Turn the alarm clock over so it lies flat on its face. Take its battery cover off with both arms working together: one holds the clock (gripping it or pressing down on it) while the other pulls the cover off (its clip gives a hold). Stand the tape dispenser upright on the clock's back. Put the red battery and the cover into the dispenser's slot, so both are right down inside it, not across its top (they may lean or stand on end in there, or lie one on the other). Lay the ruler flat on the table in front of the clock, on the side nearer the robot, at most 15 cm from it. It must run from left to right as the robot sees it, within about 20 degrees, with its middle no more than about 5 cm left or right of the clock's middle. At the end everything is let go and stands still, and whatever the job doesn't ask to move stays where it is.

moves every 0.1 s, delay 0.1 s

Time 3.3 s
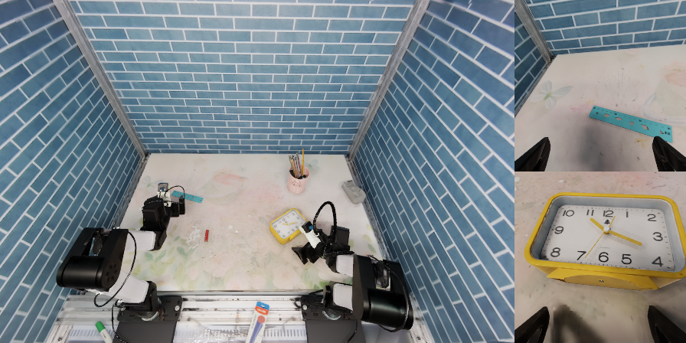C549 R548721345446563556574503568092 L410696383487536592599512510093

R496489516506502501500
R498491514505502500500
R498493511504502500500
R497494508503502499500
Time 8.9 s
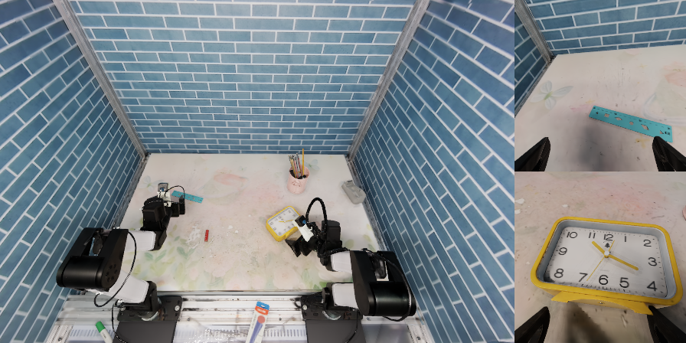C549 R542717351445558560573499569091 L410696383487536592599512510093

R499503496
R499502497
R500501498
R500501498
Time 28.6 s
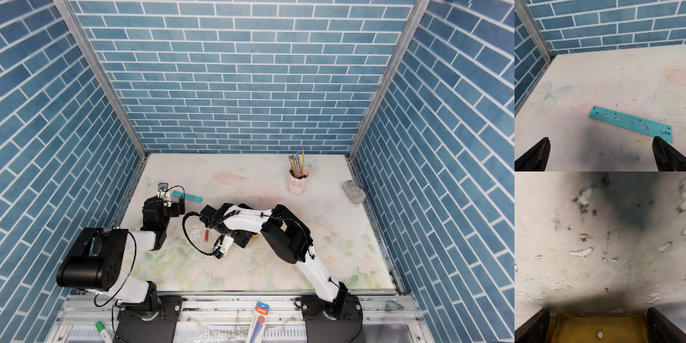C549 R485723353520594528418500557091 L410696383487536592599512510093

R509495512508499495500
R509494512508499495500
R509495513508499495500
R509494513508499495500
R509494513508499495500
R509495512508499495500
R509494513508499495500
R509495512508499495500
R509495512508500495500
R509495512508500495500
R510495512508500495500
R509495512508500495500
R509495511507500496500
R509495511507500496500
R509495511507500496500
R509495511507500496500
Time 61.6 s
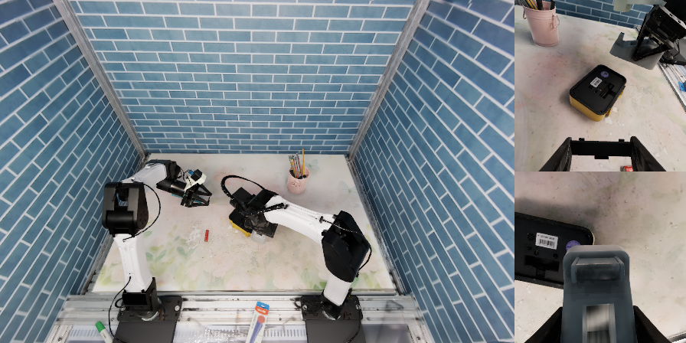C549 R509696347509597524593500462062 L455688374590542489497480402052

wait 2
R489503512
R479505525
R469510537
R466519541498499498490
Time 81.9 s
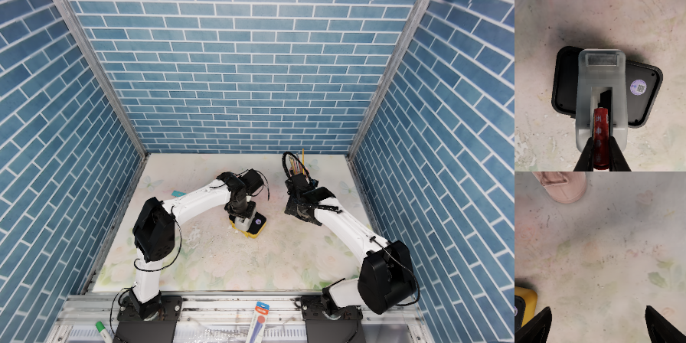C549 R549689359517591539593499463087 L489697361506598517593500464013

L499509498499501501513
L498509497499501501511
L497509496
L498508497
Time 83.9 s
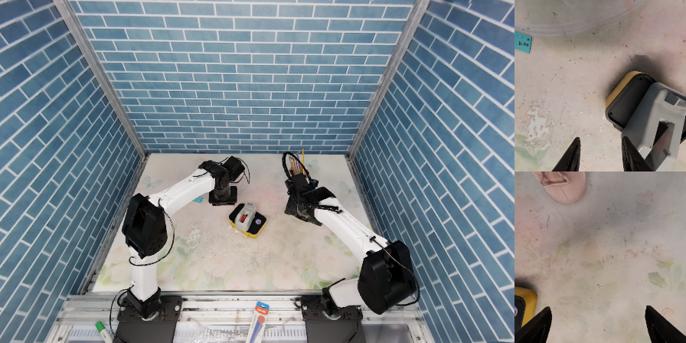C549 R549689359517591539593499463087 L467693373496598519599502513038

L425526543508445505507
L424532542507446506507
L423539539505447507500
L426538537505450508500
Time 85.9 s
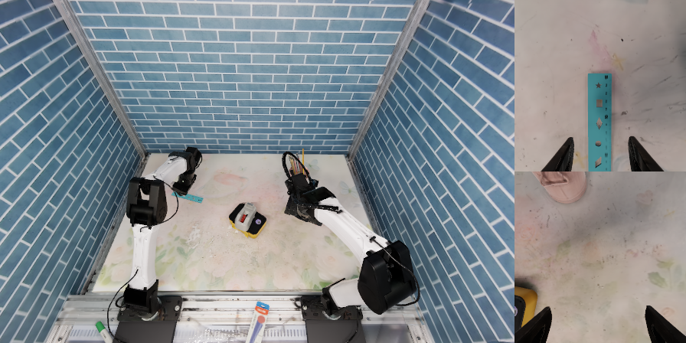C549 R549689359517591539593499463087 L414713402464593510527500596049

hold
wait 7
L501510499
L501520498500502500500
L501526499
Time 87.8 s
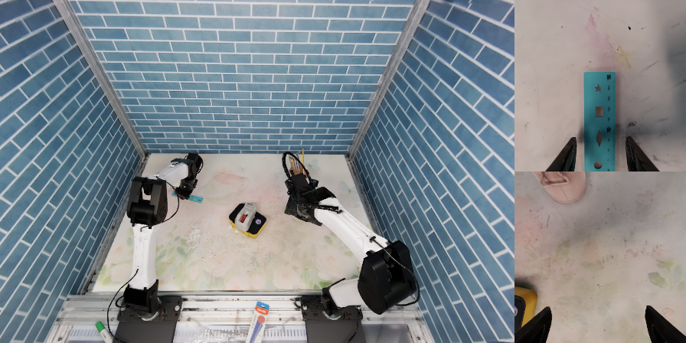C549 R549689359517591539593499463087 L414721402464593512527498596044

L501513499498501500495
L501513498498501500495
L501511498497501500495
L501508498498501500495
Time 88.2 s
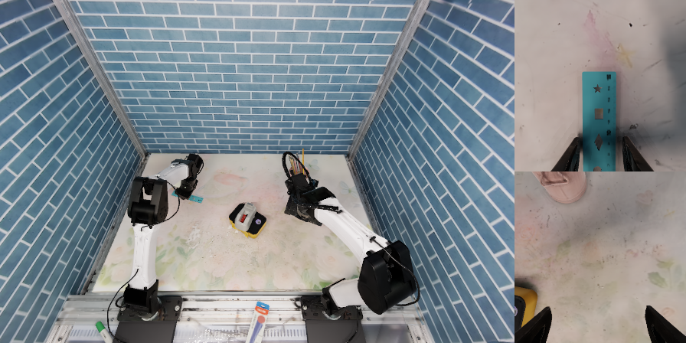C549 R549689359517591539593499463087 L414722402464593512527498596037

L501508499498501500495
L501507499499501499495
L501507499499500499495
L501507499499500499495
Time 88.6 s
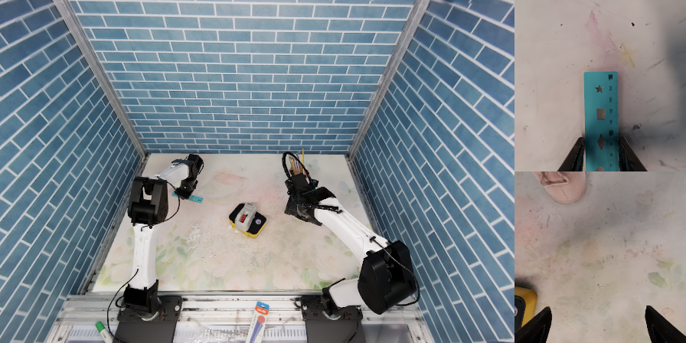C549 R549689359517591539593499463087 L414722401464592511528499596030

L501507500499500499495
L501507500499500499495
L501507500499500499495
L501507500499500499507
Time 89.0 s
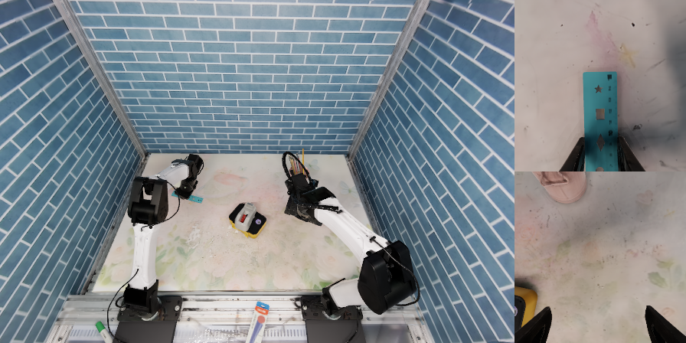C549 R549689359517591539593499463087 L414722401463592511528500596029

L502507500
L502507500
L501507500
L501507500
L501507500
L501507500
L502507500
L501507500
L502507500
L501507500
L502507500
L502507500
L501501499
L501496498
L502481498499501499500
L503466499499502499500
L518458493501518499500
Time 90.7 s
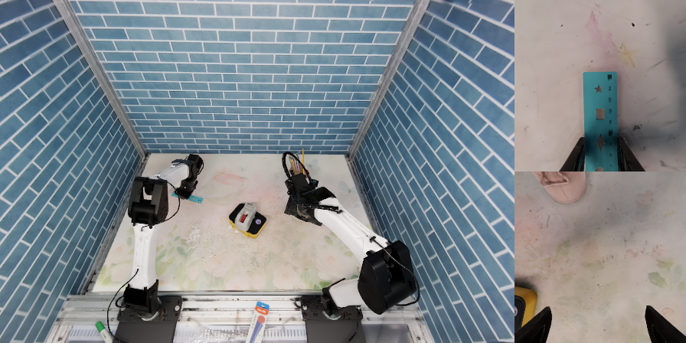C549 R549689359517591539593499463087 L414722401463592510528500596029

L532452486502533499500
L544450476503545499500
L554442480507552497500
L554442481509553496500
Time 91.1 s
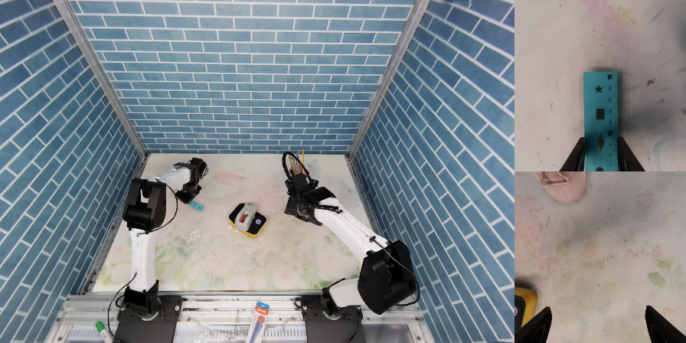C549 R549689359517591539593499463087 L422718392467593513555508583029

L551447478508551496500
L548452474506550496500
L549455472506549496500
L550455470505549496500
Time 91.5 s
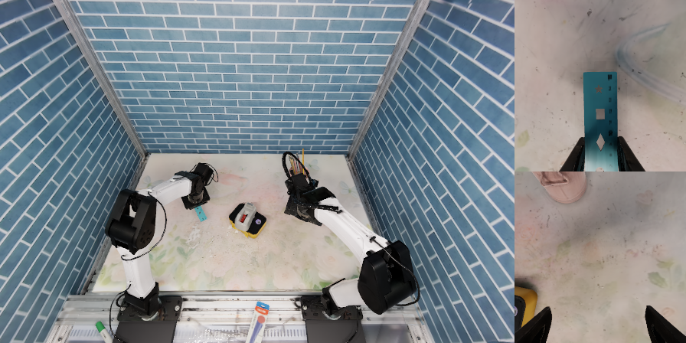C549 R549689359517591539593499463087 L437709381480594526589506546029

L550455469505549496500
L550456468505549495500
L548457465505549495500
L547458462504549495500
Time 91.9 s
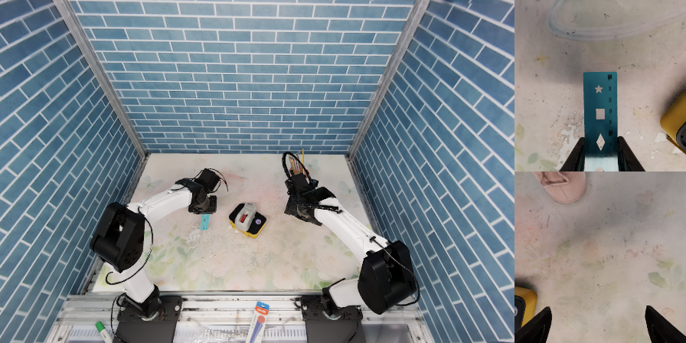C549 R549689359517591539593499463087 L451702370496595531600504498029

L547458461504549495500
L547460460504549495500
L547462460504549494500
L547466460505549494500
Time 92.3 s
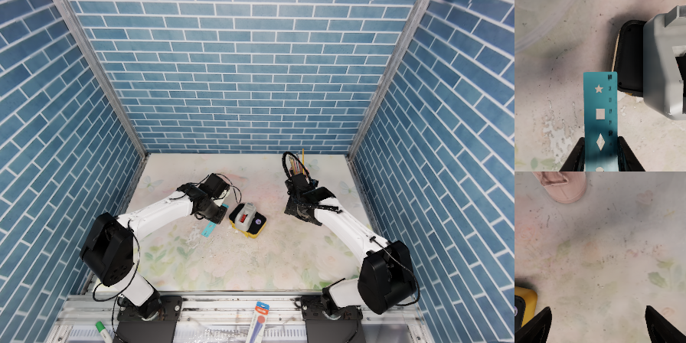C549 R549689359517591539593499463087 L466696358513595528588502452029

L548468461505549493500
L552469464507549491500
L554468468508549489500
L556485473509545487500
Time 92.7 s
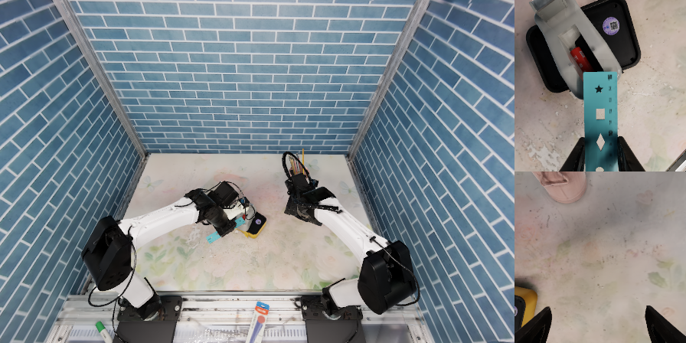C549 R549689359517591539593499463087 L479695346524595517555501416029

L556505477509542487500
L548527479507535489500
L540539479505530491500
L530533485503522492500
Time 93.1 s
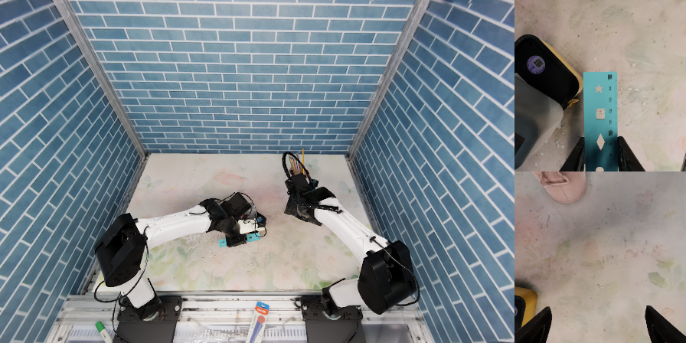C549 R549689359517591539593499463087 L491705337533594507518501402029

L526523491503516492500
L521508497503509491500
L515501498502505492500
L513496498502503492500
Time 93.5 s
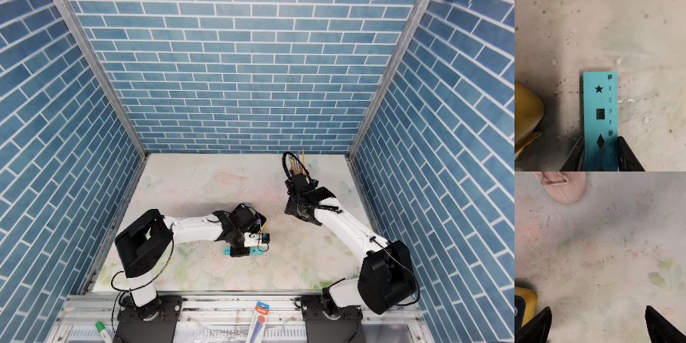C549 R549689359517591539593499463087 L494719333531595501504500400029

L512494499501502493500
L512494499501502493500
L511494498501502494500
L509496498501501494500
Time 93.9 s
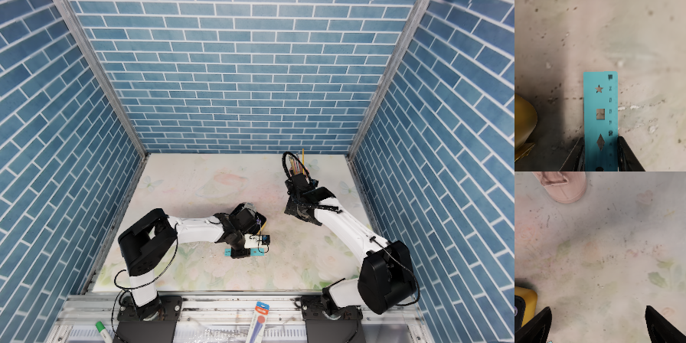C549 R549689359517591539593499463087 L495722333533594502504501400029

L507496497500501495500
L506497496500501496500
L505499496500501496500
L505498496500501496500
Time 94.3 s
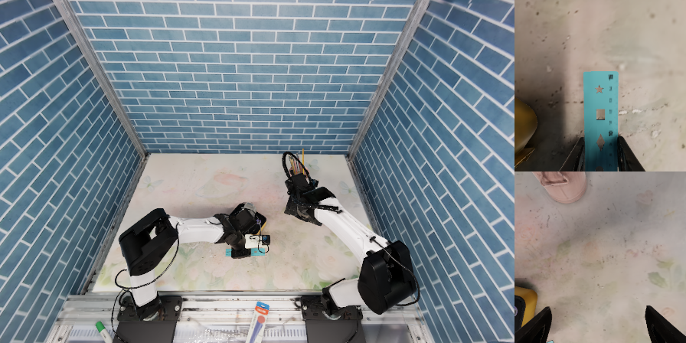C549 R549689359517591539593499463087 L496723334535594502503501400029

L505498496500501497500
L504498496
L504498496
L504498496
L504498496
L504498496
L504498496
L503498496
L504498495
L504498496
L503498496
L503498496
L503498497499501498514
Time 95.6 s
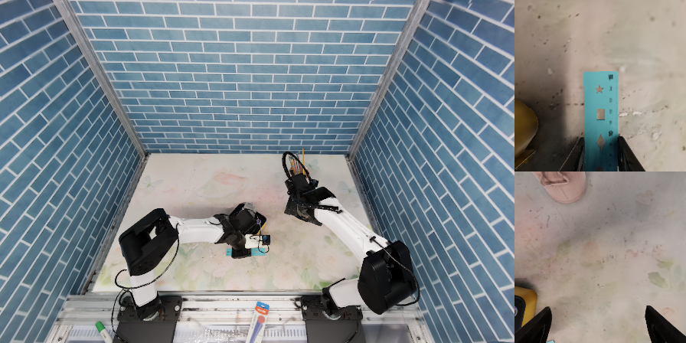C549 R549689359517591539593499463087 L496723334535593502503501400029

L502498498499501498507
L501497497499501498510
L499496497499501499505
L498495497
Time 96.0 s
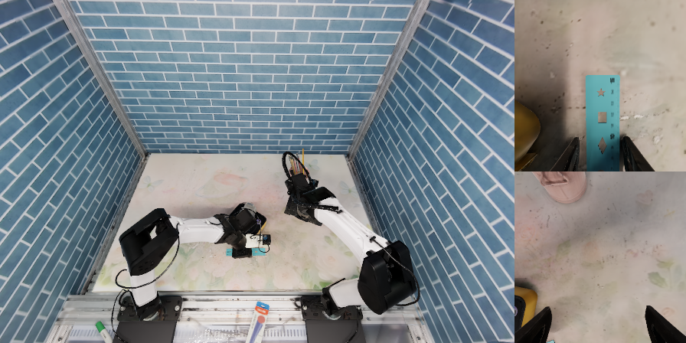C549 R549689359517591539593499463087 L497722334537593503503502400041

L498494496
L498480495
L498467494
L482451494
L468436496
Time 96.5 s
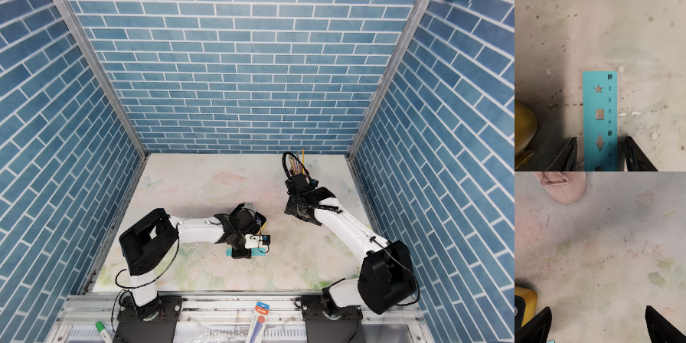C549 R549689359517591539593499463087 L495722333534594501503500400043

L463432499502501495500
L459441500502501495500
L471464495500502497500
L484479491498503498500
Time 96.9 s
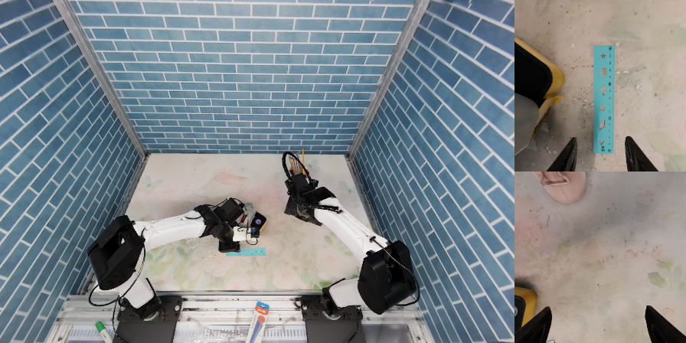C549 R549689359517591539593499463087 L485707334535594503504502400043

L496484492499503497500
L500483496500502496500
L502482498501501495500
L502482499501500495500
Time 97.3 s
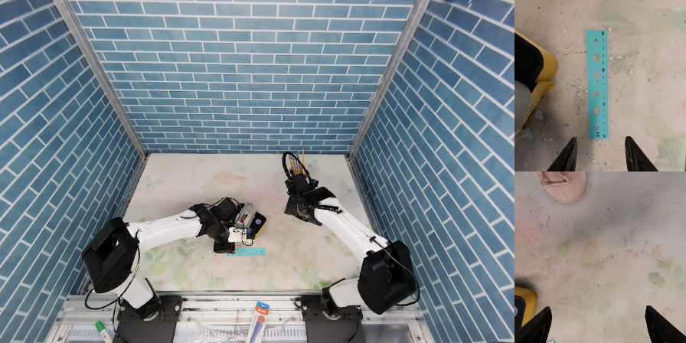C549 R549689359517591539593499463087 L481707332533594500502500400043

L503482500502500495500
L503485501502500495500
L502491502501500497500
L501497502
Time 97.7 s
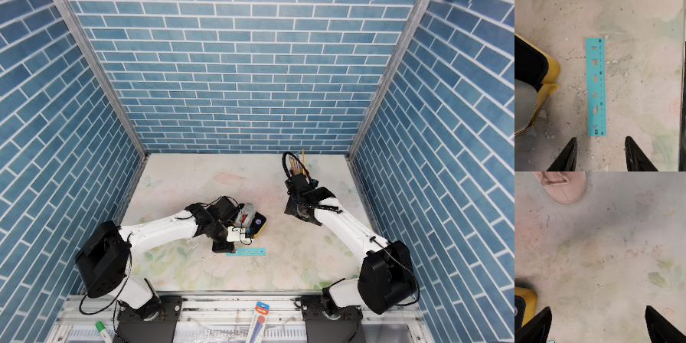C549 R549689359517591539593499463087 L482703332537593501501501400043

L501499502
L502499502
L502499502
L502499502
L502499501
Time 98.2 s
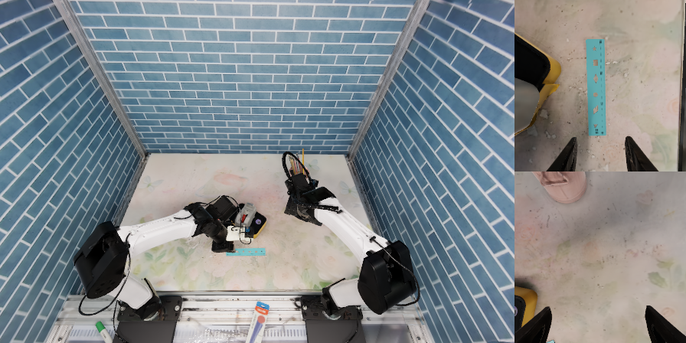C549 R549689359517591539593499463087 L482702332537593501502500400043

L501500501
hold
hold
hold
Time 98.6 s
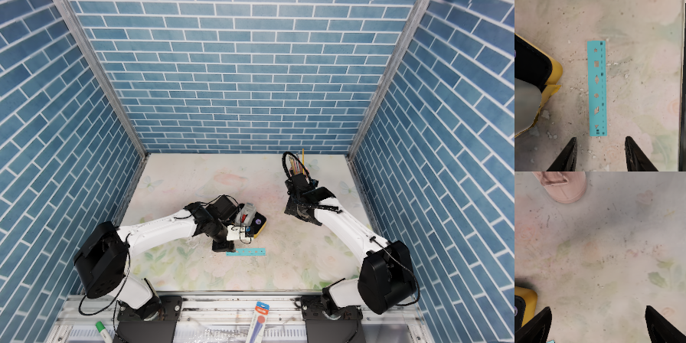C549 R549689359517591539593499463087 L482702332537593501502501400043

hold
hold
hold
hold
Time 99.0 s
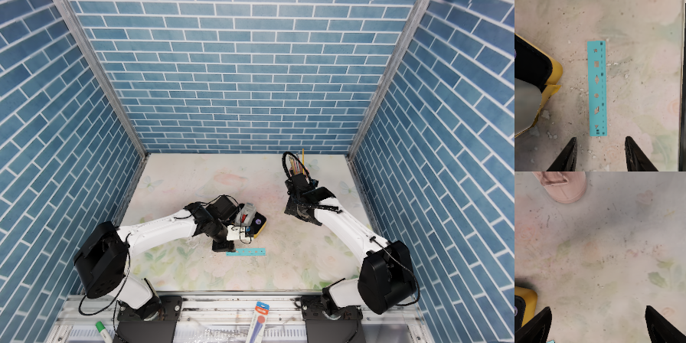C549 R549689359517591539593499463087 L482702332537593501502501400043

hold
hold
hold
hold
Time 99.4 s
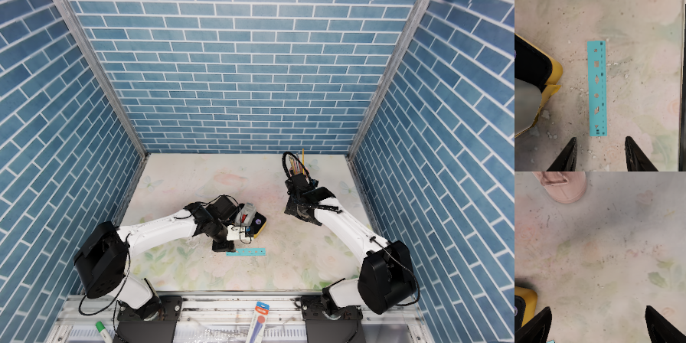C549 R549689359517591539593499463087 L482702332537593501502501400043

hold
hold
hold
hold
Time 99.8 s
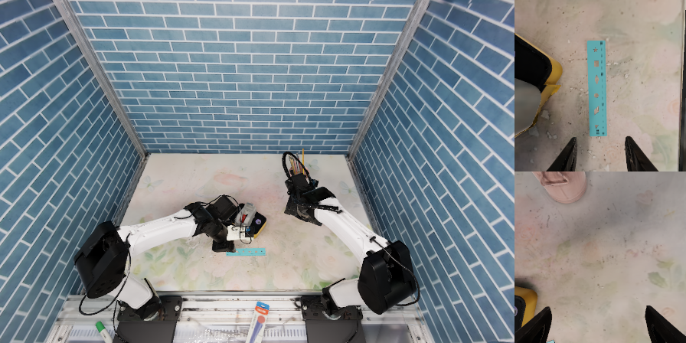C549 R549689359517591539593499463088 L482702332537593501502501400043

done
